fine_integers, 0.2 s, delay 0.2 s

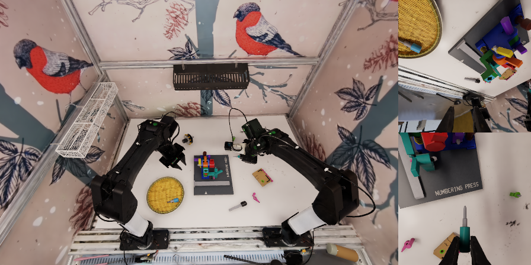R 317 -140 172, 28 21 -94, 95 -21 24, 11. L 248 141 216, -11 -41 -90, 72 -66 21, 22. Camera -119 63 883, 64 0 -77, -2 -100 -1
31666,-13975,17231,23650,19549,5546,1092,24793,14099,21632,25543,10585,-3783,2222

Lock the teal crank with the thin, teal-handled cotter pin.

31227,-9857,17355,21183,21015,2365,0,24782,14105,21637,25550,10595,-3795,2149
